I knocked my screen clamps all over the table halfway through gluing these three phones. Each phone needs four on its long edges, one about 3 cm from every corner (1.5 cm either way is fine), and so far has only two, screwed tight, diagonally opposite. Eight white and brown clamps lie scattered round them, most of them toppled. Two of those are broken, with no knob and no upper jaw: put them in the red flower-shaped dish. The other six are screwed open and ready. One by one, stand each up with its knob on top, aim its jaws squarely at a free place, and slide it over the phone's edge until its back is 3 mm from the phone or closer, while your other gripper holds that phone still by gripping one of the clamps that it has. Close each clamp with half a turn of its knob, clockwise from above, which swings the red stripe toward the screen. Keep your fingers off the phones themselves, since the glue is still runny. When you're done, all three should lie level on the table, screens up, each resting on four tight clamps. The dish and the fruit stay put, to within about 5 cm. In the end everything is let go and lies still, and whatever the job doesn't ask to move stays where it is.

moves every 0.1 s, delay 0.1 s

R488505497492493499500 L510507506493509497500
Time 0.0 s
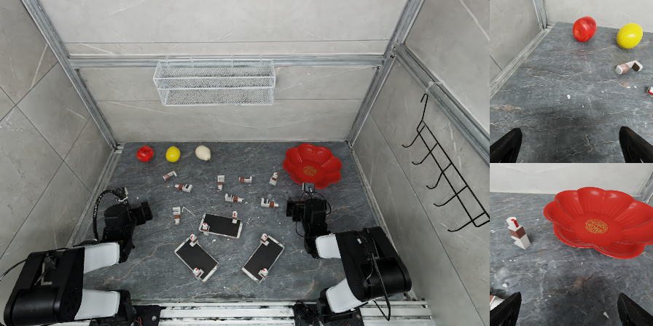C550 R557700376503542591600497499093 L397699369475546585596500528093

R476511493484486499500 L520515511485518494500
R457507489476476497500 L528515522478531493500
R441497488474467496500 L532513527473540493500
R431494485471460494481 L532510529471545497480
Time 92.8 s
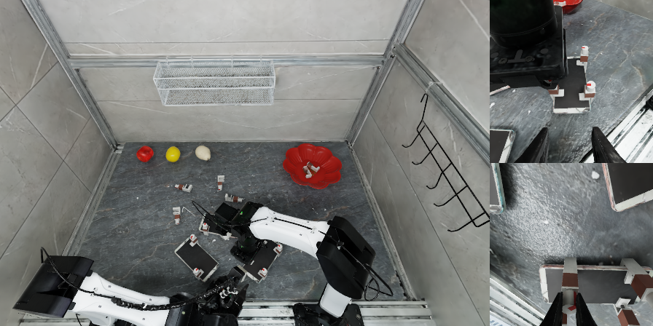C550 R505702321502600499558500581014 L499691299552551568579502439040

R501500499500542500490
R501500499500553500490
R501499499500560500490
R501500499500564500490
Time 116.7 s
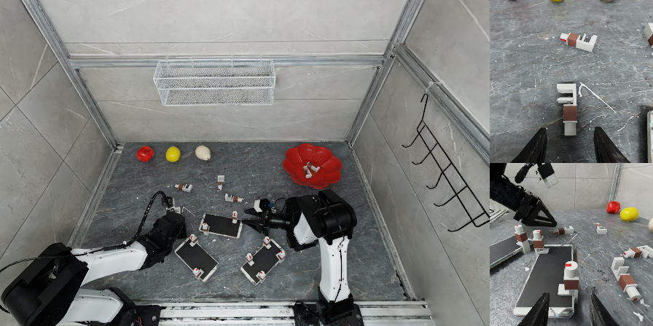C550 R501703358403512520520500598039 L438706358491562578599500511044

L500498501
L500498501
L500498501
L500498501
L500498501
L502502508503500498500
L504505515505500496500
L503512519505500496500
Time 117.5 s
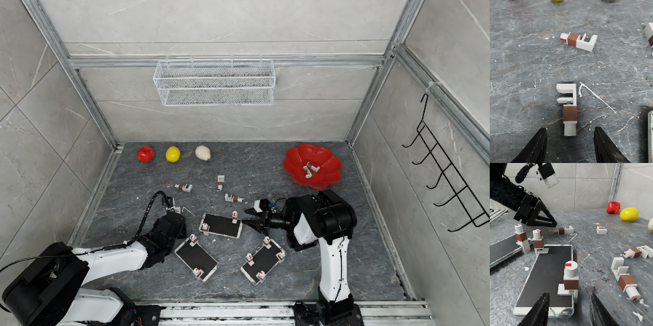C550 R501703358403512520520500598039 L437708359490562578599500512044

L502516519505501496500
L501514514503501498500
L501511508502502499500
L502503504502502499500
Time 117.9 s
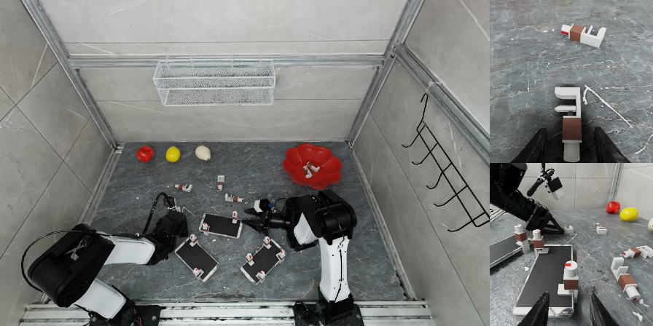C550 R501703358403512520520500598039 L437714362490563577599500513044

L501501502501502500500
hold
hold
hold
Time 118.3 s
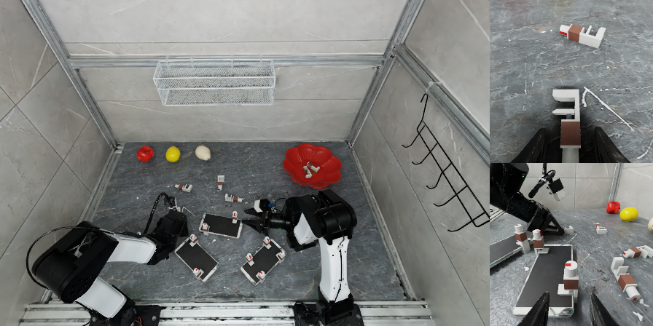C550 R501703358403512520520500598039 L437714363490562578599500512044

hold
L500501499501501499460
L500501499501500499460
L500500500500500500477
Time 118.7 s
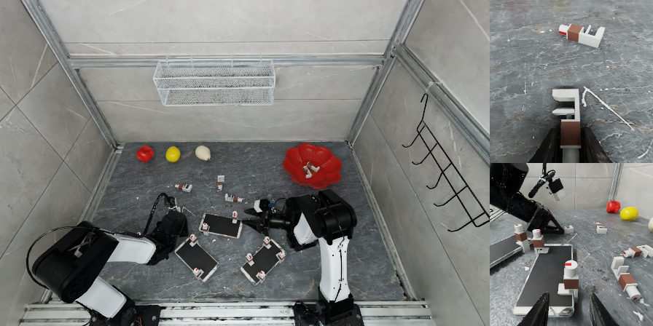C550 R501703358403512520520500598039 L437714363491562578599500512017

L500500500500500500485
L500500500500500500485
L500500500500500500485
L499498497496500502490
L497496495492500505490
L499492488484499504490
L500489482477499502490
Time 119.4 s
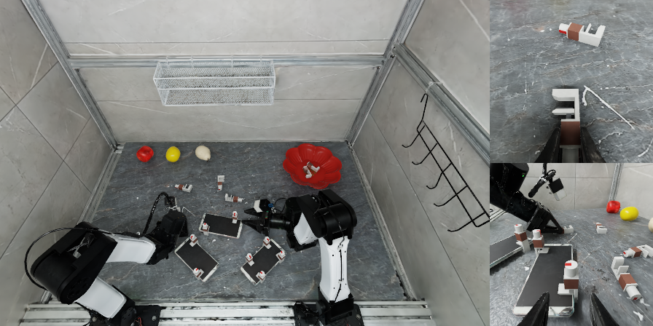C550 R501703358403512520520500598039 L437714362489565575599503511017

L509487480467490491490
L516489477457482483490
L524490481453473473490
L527494481451468468490
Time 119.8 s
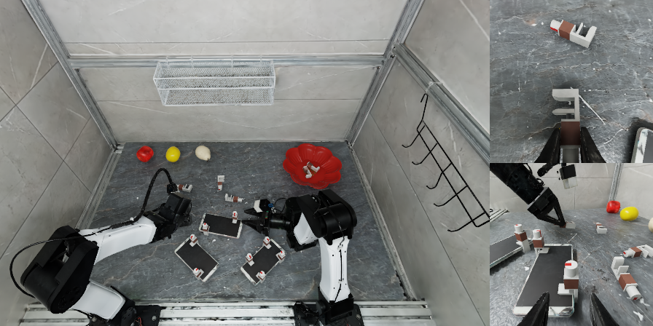C550 R501703358403512520520500598039 L444704366495584554597491522017

L528496479450465466490
L532492481450465466490
L535486485451465465490
L537482487452466465490
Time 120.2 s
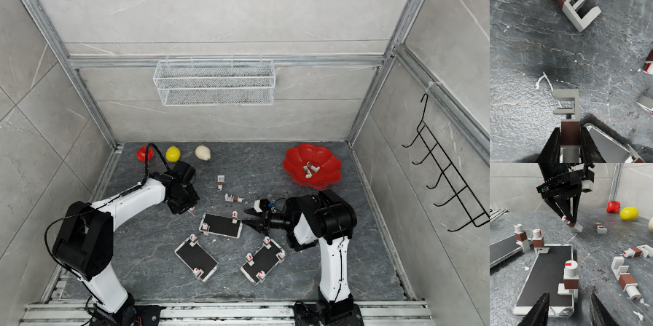C550 R501703358403512520520500598039 L454701370516597519578476558017

L537480489451467465490
L538478491451468465490
L535484498455470467490
L532489502458471470490
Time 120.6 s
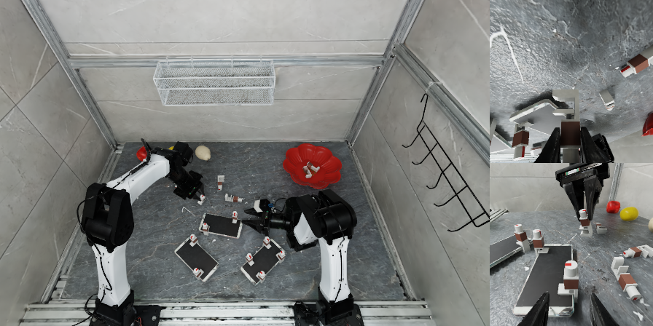C550 R501703358403512520520500598039 L463698377547588494547481586017

L521510500470477481490
L512528499480483490490
L505526492486490497490
L502519490490494500490
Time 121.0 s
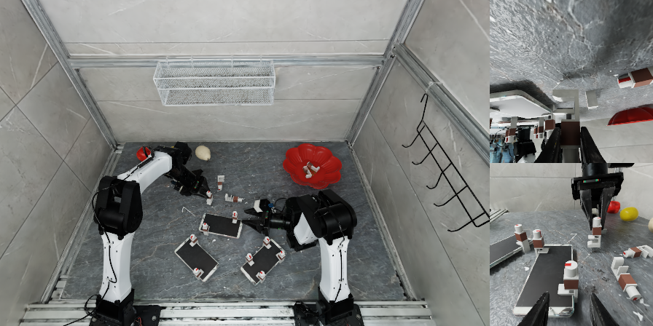C550 R501703358403512520520500598039 L467705379559580488529493596017

L501508490491496500490
L500502488492497500490
L501502487492498500490
L501502487493499500490
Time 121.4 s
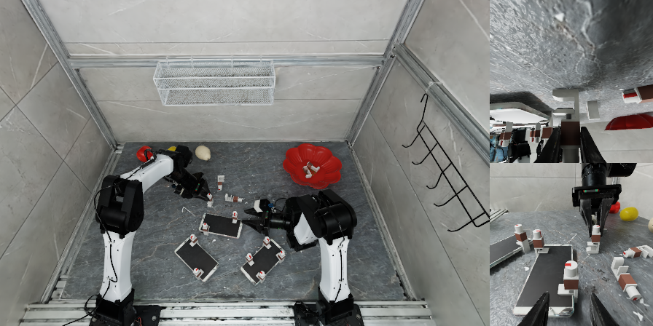C550 R501703358403512520520500598039 L467706380560579488526494596017

L501502487493499500490
L501502487493499500490
L501502487493499500490
L501502487493499501490
L499502490494499501490
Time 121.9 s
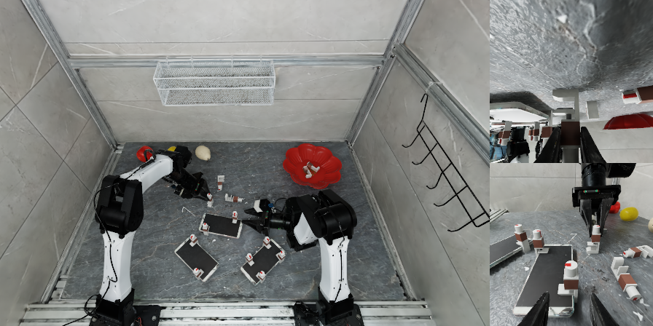C550 R501703358403512520520500598039 L467706380561579488525495597017

L499502490495500502490
L499502490495500502490
L499502491496500502490
L499501493497501502490
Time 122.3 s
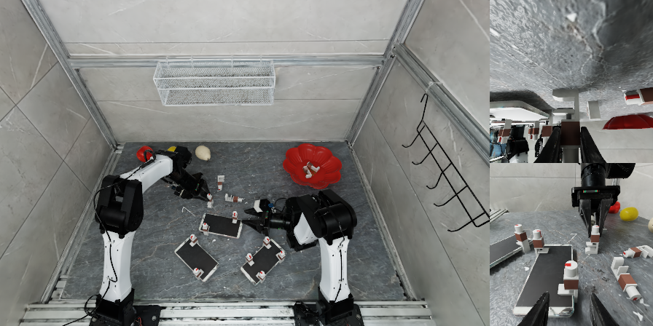C550 R501703358403512520520500598039 L467706379561578487524498597017

L499501495
L499501496
hold
hold
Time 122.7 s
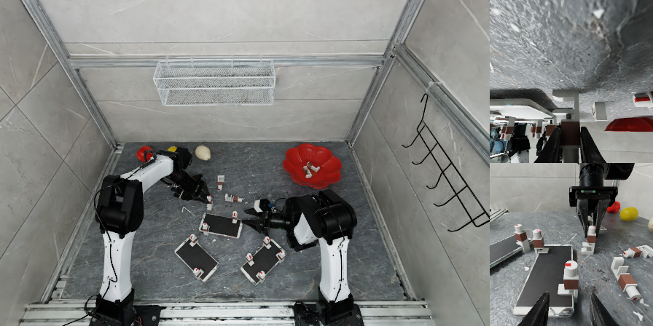C550 R501703358403512520520500598039 L467706377560578484525501597017

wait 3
L500499501500500500528
L500498500500500500528
R492499506502502500500 L496486501503500506523
R484499512503503500500 L493473505508501511500
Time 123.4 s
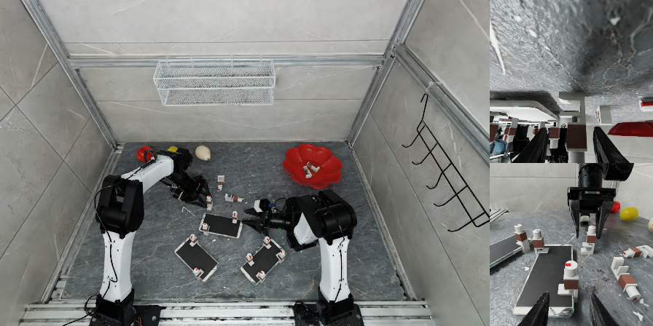C550 R501703358403512521521500598039 L466707375556581481526504597043

R476500514503502501500 L491470509514502523500
R469503512 L489467512518502532500
R474508507 L491474511518502538500
R482512503497500500500 L490482510516501541500
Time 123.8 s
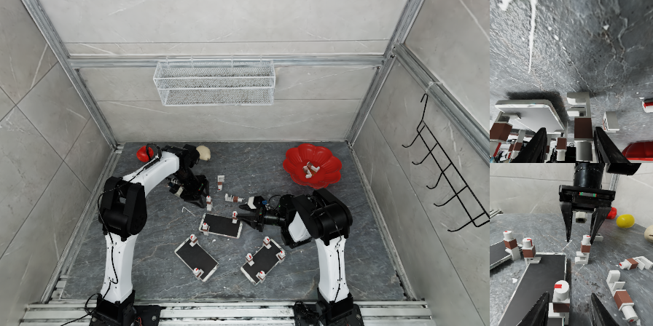C550 R494701361403511522522495598039 L464703374528595486532504595044

R490509501 L494486511515498534500
R493507501 L498491512513496528500
R495509498497499500500 L503505512508494514500
R496511495496499500500 L507512513505493503500
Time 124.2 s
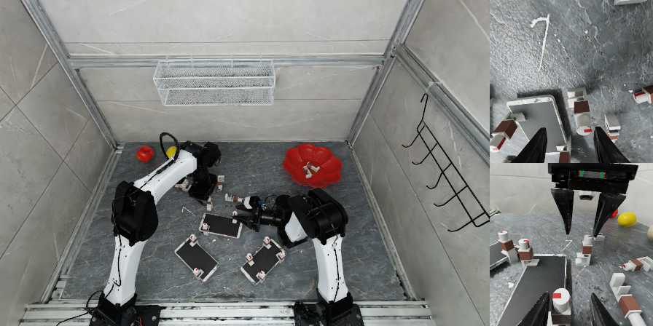C550 R492702362403511523523496597039 L466700374498600497535504594044

R496511495496498500500 L506510513504494497500
R496511495497498500500 L505506514504495496500
R496511495497498500500 L504504514504496496500
R496510495497498500500 L504503513504496496500
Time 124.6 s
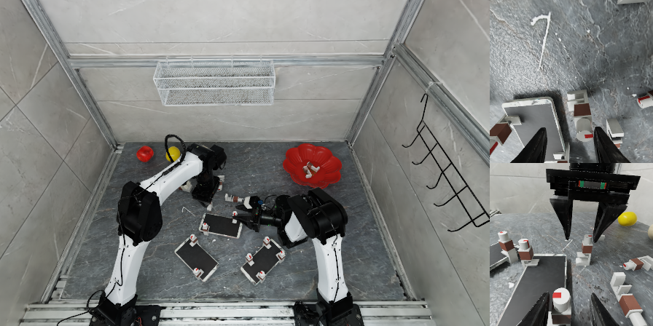C550 R492702362403512523523497597039 L467702373497600497533504594044

R496509495497498500500 L504503513504497496500
R496509496 L504503513504497496500
R496508496 L503503511503497497500
R497503497 L501502508502498497500
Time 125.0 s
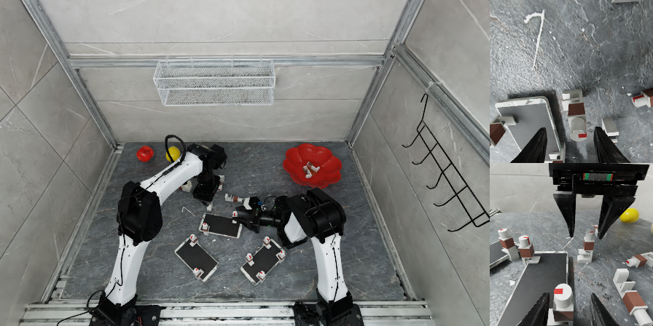C550 R492705361403513522522500598039 L468702375498600500532501595044

R498499499 L500501505
R499497500 L500500502
R499498501
L502499498
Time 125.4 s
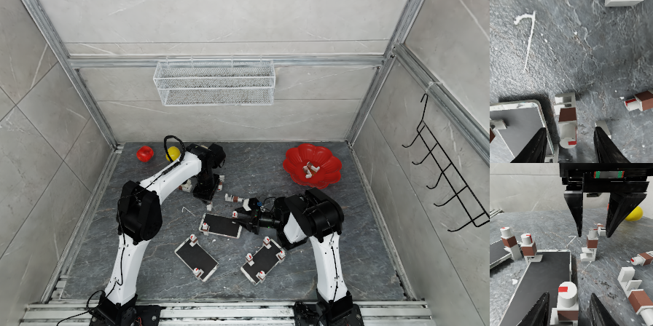C550 R492705360403512521521500598039 L468703377500600500530500595044

L501498498
L501498499
L500498499
L500498499
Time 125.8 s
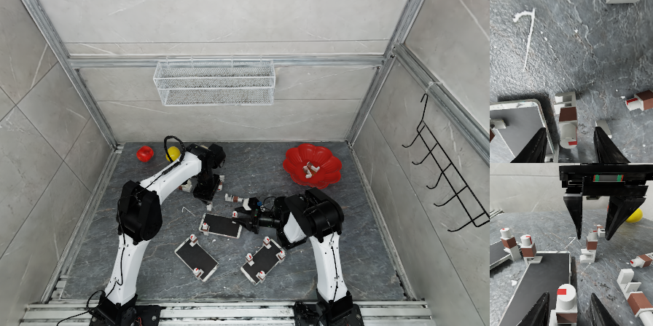C550 R491705361403512521521500598039 L468703377500600500530500595044

L500498499
L500498499
L500498499
R500500500500500500460 L500498499500500500460
R500500500500500500460 L500498499500500500460
R501501500500501500482 L500498499500500500477
R501501501500501500484 L500498499500500500488
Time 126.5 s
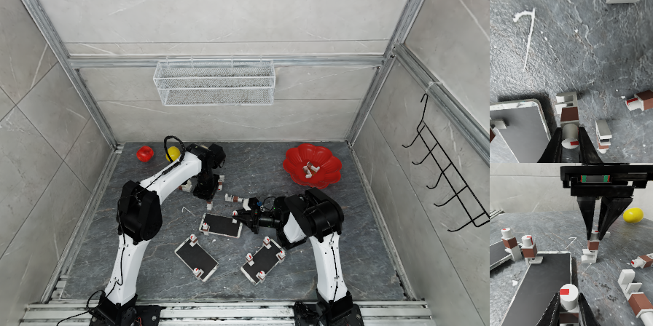C550 R491705360403512521521500598017 L468703377500600500530500595013

R501501501500501500484 L500498499500500500488
R501501501500501499484 L500498500500500500488
R500496502501501501490 L500493500
R500492504502500502490 L500488501
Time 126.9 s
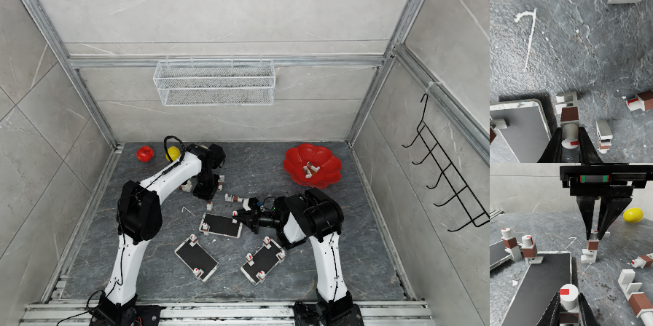C550 R491705360403512521521500598017 L468703376500600499530501595013

R501494502501500502490 L501471503506500499490
R502495501499501502490 L503455506511501498490
R502495501 L508460502519501497490
R502495501 L512466498526501496490
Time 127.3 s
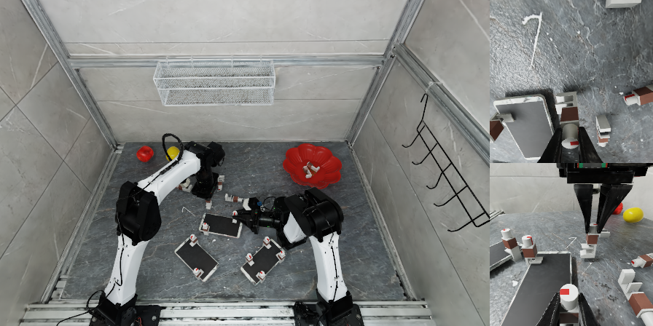C550 R491705360403512521521501598017 L467697376501600504530496595014

R502495501 L512489496519501497490
R502495501 L512509503511500498490
R502495501 L508518514505498499490
R501495501 L501522511502498501490
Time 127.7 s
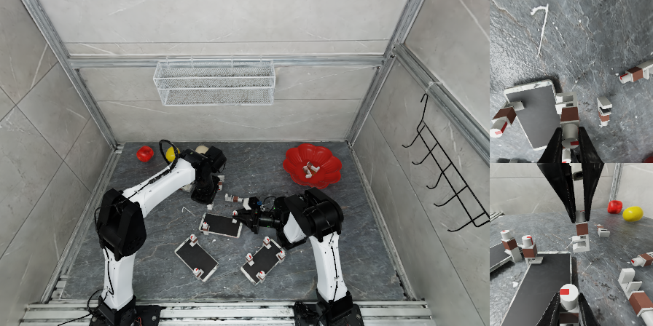C550 R491705360403512521521503598017 L470695370503599514533486593014

R501496500 L499518509500498502490
R500496500 L498515507
R500497500 L498515507500498502490
R500498500 L498517507499498503490
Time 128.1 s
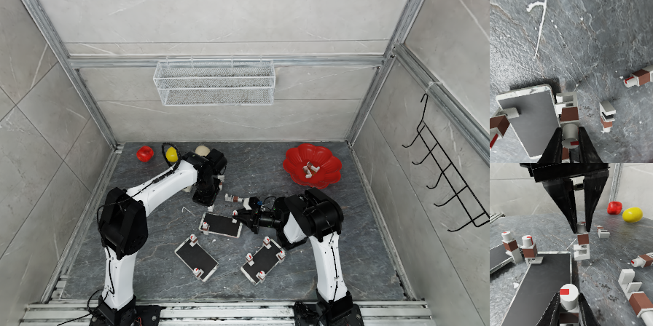C550 R491704360403511521521502598017 L470697370502599513533488594014

L498517507499498503490
L498515507
L498509508
L498506508
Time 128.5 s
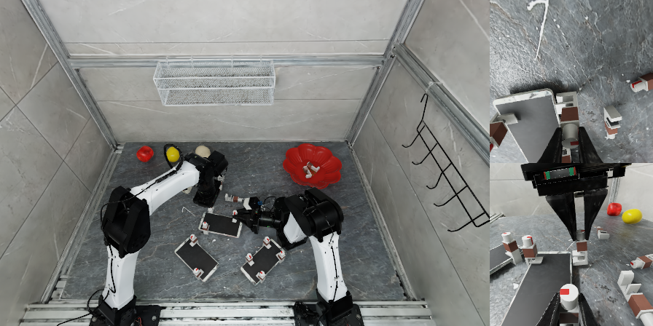C550 R491704360403510521521501598017 L470700370500599510533490594014

L499505508
L499503507
L500500505
L501497504
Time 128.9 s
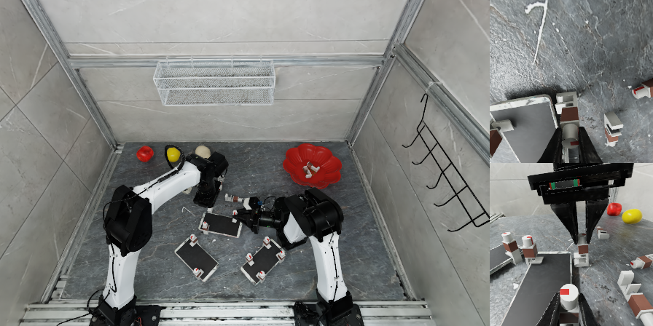C550 R491704360403510521521501598017 L469702371499599511532490594014

L501497503
L501498501
hold
hold
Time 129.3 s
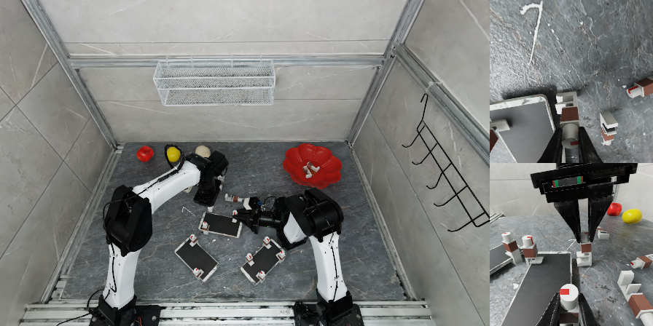C550 R491704360403510521521501598017 L470702372499599512531489594014

hold
L498501494498501500490
L496501489495501501490
L496502485493501501490
L496502483492501500490
L497501483492502500490
L498501483492502499490
L498501482492502499490
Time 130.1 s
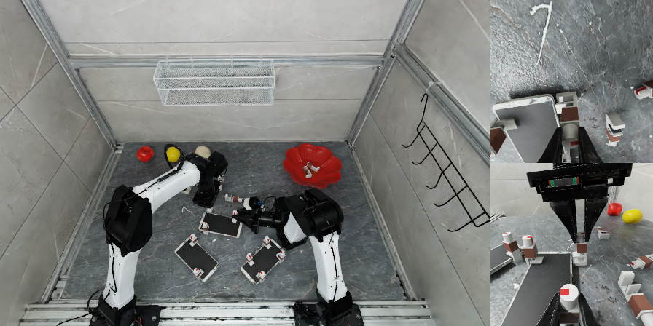C550 R491704360403510521521501598017 L469702370498600508531493595014

L499501482492502499490
L498501482492502499490
L498501482492502499490
L498500484493502500490
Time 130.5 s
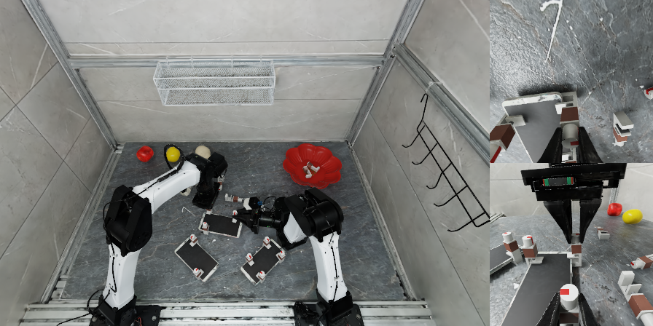C550 R491704360403510521521501598017 L469702367499600504532497595014

L498500487494502500490
L500500490496502499490
L502500494497502498490
L502500494498502498490
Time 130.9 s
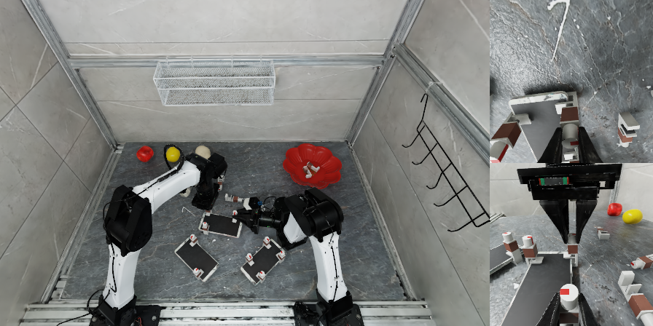C550 R491704360403510521521501598017 L468702366499600502532499595014

L502500494498502498490
L502500495498502498490
L501500494497502499490
L501500494497502499490
L501500494497502499490
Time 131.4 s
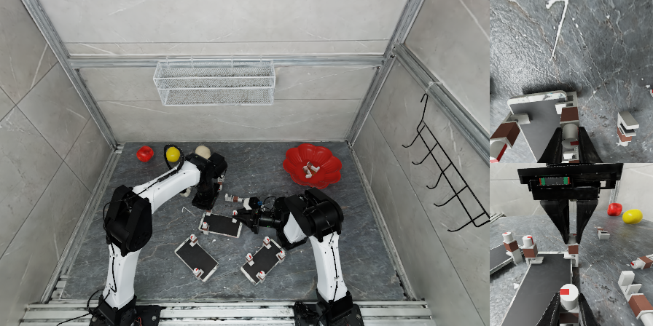C550 R491704360403510521521501598017 L469702367499600502532498595014

L501500494497501499490
L500500495
L499500496
L499500497
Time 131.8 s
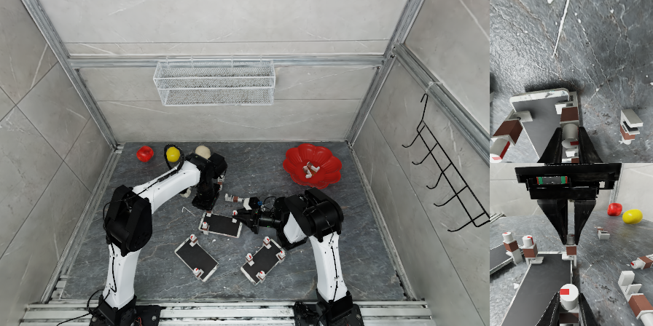C550 R491704360403510521521501598018 L469702365500600500533500594014

hold
hold
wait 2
L498500496499516501490
L497500492497531501490
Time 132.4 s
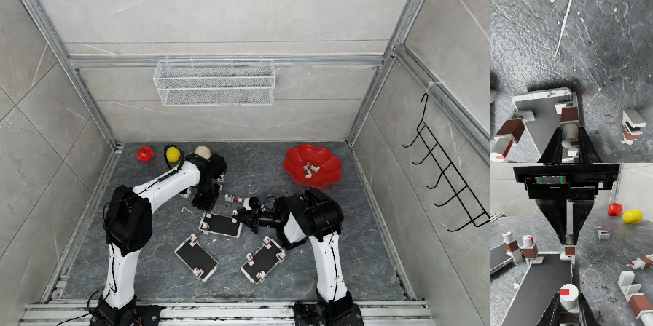C550 R491704360403510521521501598018 L469702365500600499535501594014

L496500494497551501490
L496499496498564502490
L496499497499573502490
L496499497499578502490
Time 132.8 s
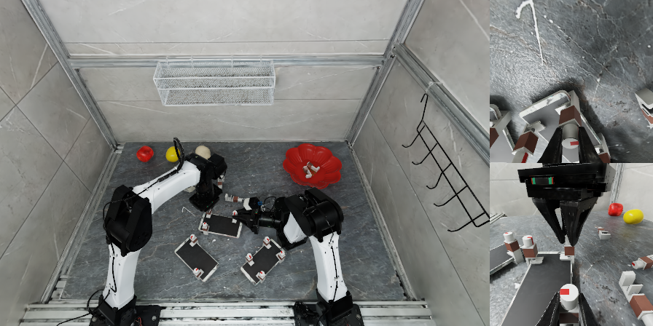C550 R491704360403510520520501598018 L468702364499600498577502564014

L496499498499580502490
L495499498499581502490
L495499499499582502490
L496499499499582502490
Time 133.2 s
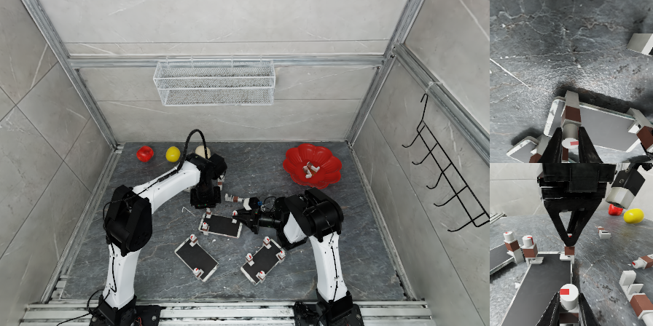C550 R491704360403511520520502598018 L468702364499600498600501493014

L496499500499582502490
R500499501 L497499501500582502490
R500498501 L497499502500582502490
L498499502500583502490
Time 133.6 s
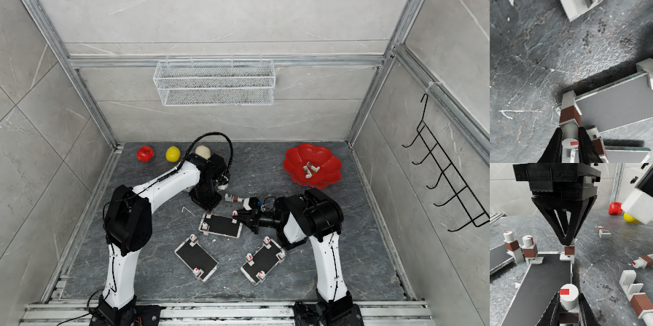C550 R491704360403511520520502598018 L468702364498600498567500425014

L498499502500583502490
L499499502500583502490
L499499502500572502490
L499499501500561502490
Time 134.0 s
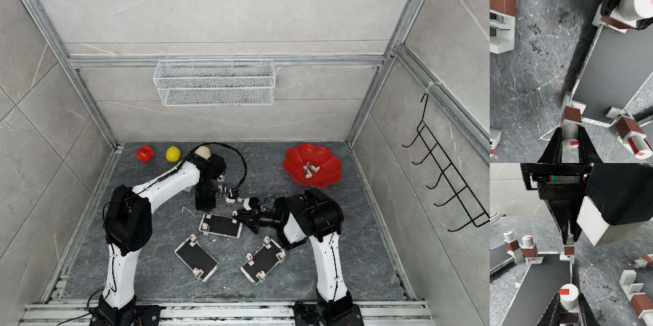C550 R491704360403511520520502598017 L468702365498600499497499400014

L500499501500540501490
L500499500501524501490
L500499500501513501490
L500499501501507501490
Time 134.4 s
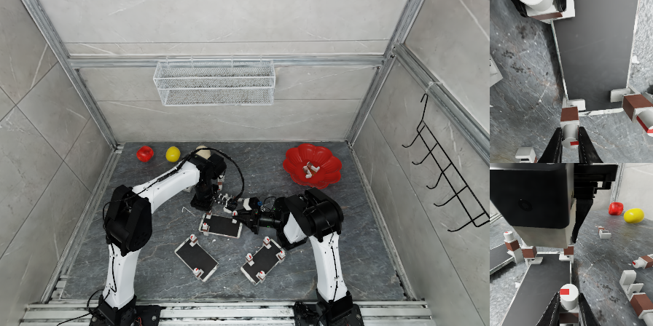C550 R491704360403511520520502598018 L468702365498600499467498406014

L500499500501505501490
L500499500501504501490
hold
hold
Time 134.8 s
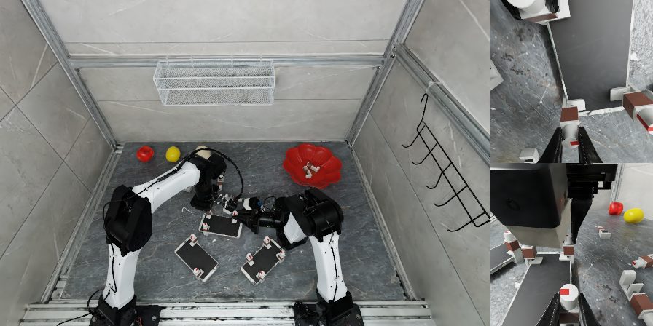C550 R491704360403511520521502598018 L468702365498600499463498407014

hold
hold
R500504500499500500490 L498501500
R500509499498500499490 L498503500
